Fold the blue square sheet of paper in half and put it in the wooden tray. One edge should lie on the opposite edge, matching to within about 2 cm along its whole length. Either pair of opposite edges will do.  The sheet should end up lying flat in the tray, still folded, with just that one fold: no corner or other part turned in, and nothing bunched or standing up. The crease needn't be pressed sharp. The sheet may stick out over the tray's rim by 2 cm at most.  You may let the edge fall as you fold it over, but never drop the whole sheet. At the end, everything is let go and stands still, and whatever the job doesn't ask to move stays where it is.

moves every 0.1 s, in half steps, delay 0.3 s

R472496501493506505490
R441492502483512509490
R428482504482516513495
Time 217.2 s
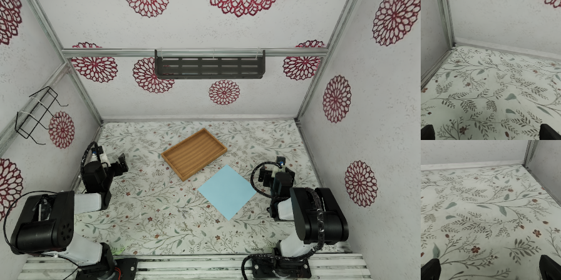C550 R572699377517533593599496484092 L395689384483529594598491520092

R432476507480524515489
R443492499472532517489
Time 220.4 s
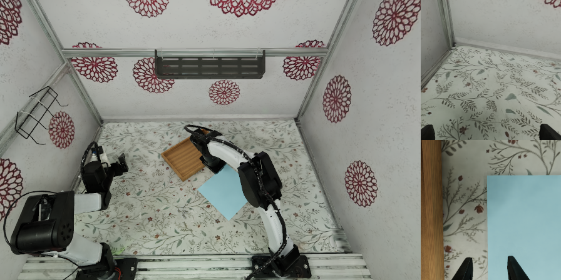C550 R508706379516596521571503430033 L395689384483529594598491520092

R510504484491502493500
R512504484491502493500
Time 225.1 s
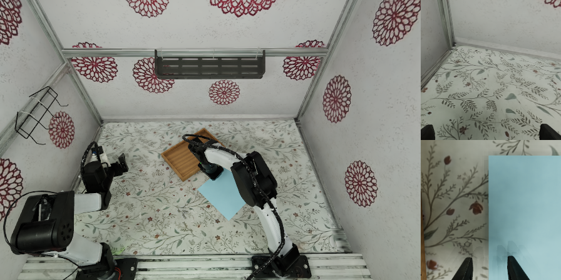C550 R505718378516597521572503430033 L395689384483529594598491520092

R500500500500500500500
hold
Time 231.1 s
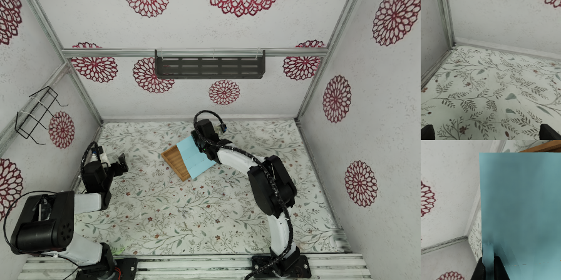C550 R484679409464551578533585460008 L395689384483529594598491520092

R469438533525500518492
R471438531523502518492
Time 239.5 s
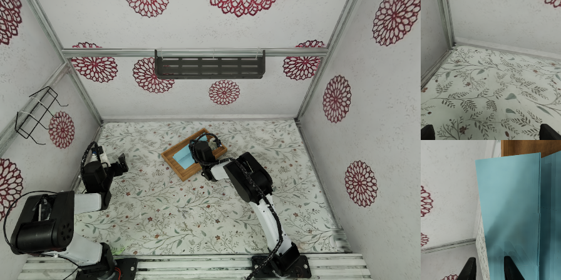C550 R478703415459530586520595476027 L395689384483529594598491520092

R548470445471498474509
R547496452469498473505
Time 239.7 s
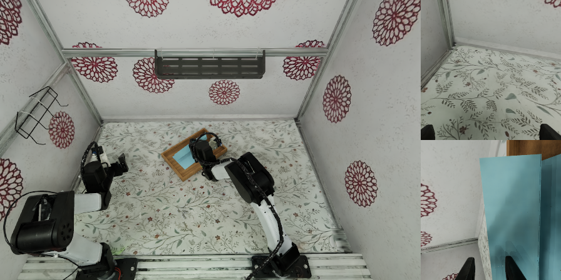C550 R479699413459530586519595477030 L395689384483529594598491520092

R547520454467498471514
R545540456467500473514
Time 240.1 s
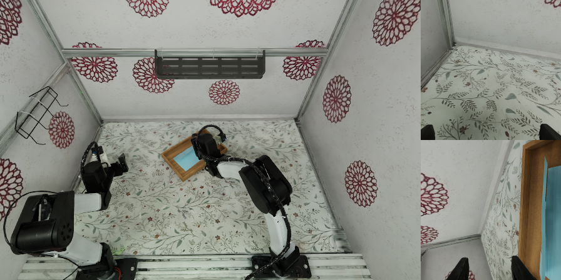C550 R484686407460536584524593472044 L395689384483529594598491520092

R534528470479498481500
R530524473481498485500
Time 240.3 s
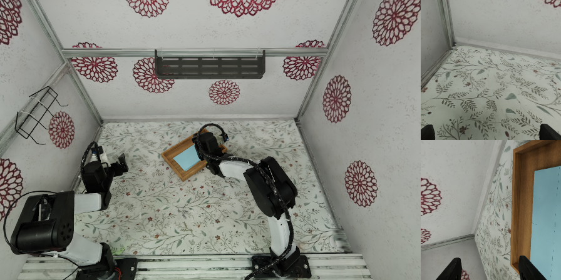C550 R486686404462542582528590467054 L395689384483529594598491520092

R528522475483498485500
R526522475484498486500
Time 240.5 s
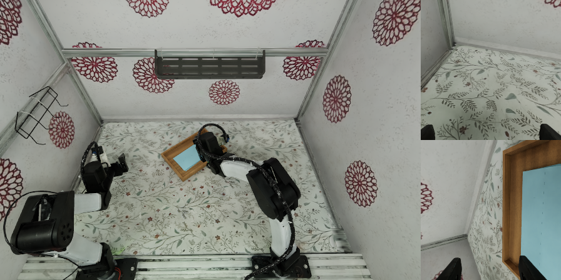C550 R488687402463547580531587463054 L395689384483529594598491520092

R526520475486498486500
R525520480486500488500
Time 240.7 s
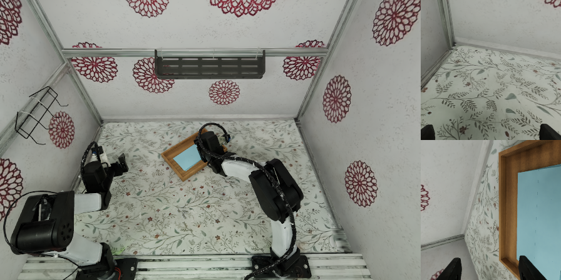C550 R489687401464550579533586461054 L395689384483529594598491520092

R521522482488500490500
R518524487488500490500
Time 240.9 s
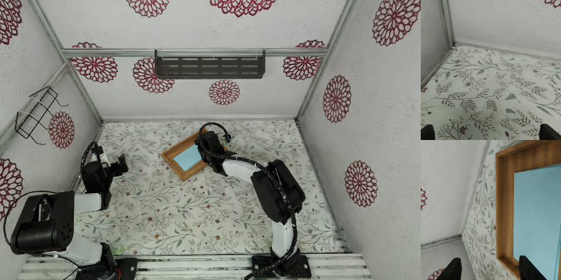C550 R490686400465552578535585460054 L395689384483529594598491520092

R516524489490500491500
R515522491492500491500
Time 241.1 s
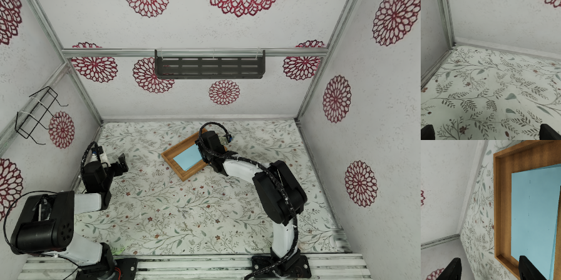C550 R491686399466553578536584459054 L395689384483529594598491520092

R513518494493500493500
R513518494493500493500
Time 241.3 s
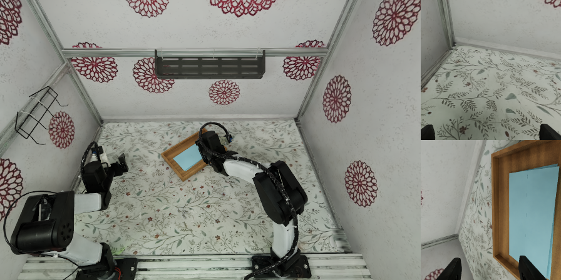C550 R491686399466554577536583458054 L395689384483529594598491520092

R513518494493500493500
R513516494493500493500
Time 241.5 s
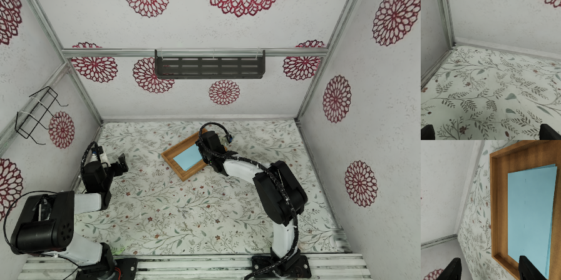C550 R491687399466555577537583457054 L395689384483529594598491520092

R513516494495500493500
R511514494495500495500
R510510496
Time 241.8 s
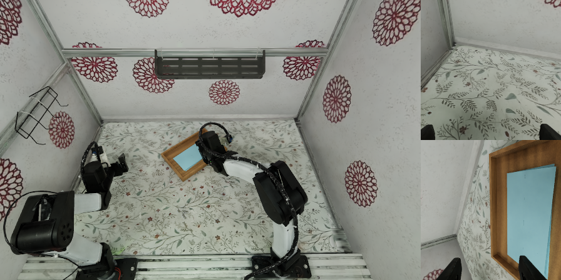C550 R492687398466555576537582457054 L395689384483529594598491520092

R510510496
R510510496
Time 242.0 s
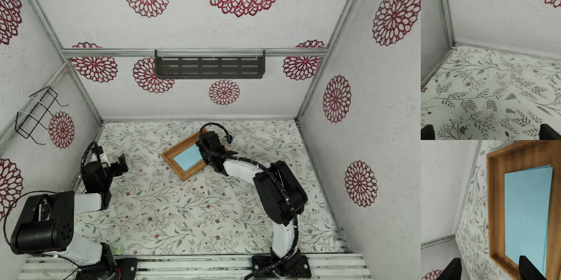C550 R492687398467556576537582456054 L395689384483529594598491520092

R510510496
R510510496
R508508497
R505508495
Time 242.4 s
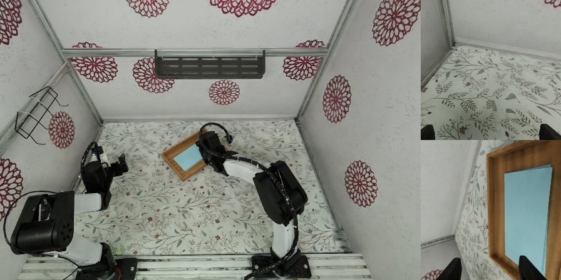C550 R492688398467556576538582456054 L395689384483529594598491520092

R503504495
R502502498
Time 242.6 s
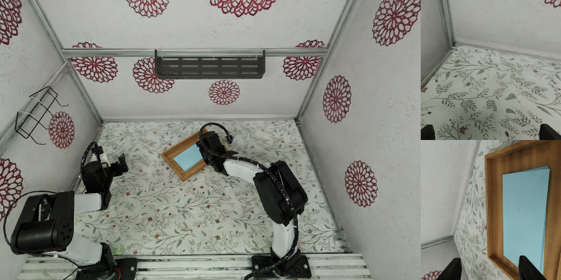C550 R493688398468557576538581456054 L395689384483529594598491520092

hold
hold
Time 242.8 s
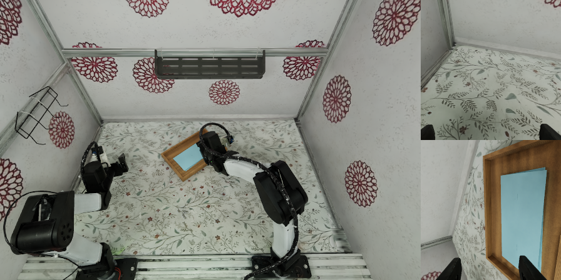C550 R493689398468557575539581455054 L395689384483529594598491520092

hold
hold
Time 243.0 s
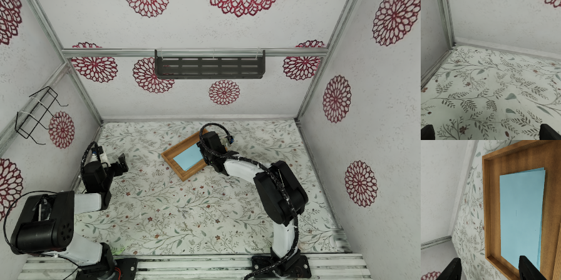C550 R493689398468558575539580455054 L395689384483529594598491520092

hold
hold
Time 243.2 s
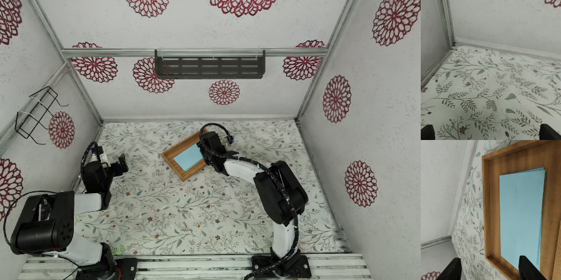C550 R493689398468558575539580455054 L395689384483529594598491520092

hold
hold
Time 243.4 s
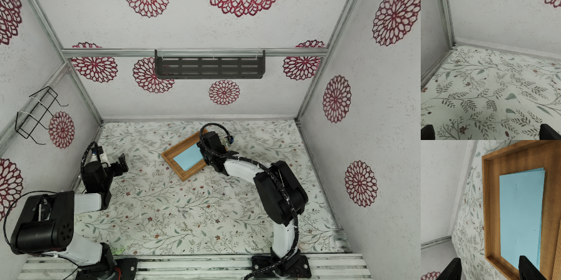C550 R493689398468558575539580455054 L395689384483529594598491520092

hold
hold
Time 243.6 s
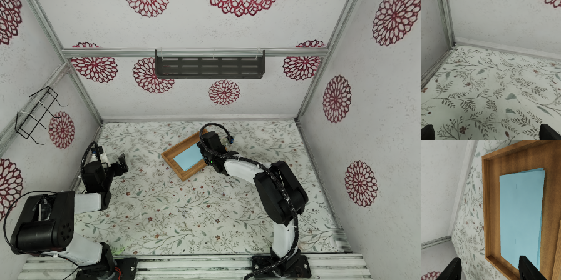C550 R493689398468558575539580455054 L395689384483529594598491520092

hold
hold
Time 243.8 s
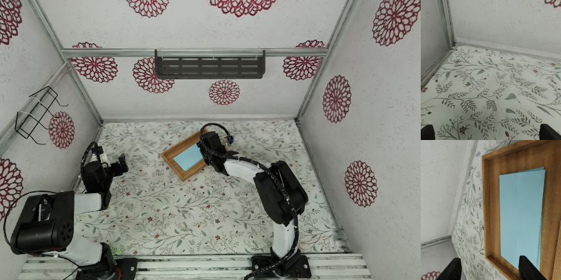C550 R493689398468558575539580455054 L395689384483529594598491520092

done
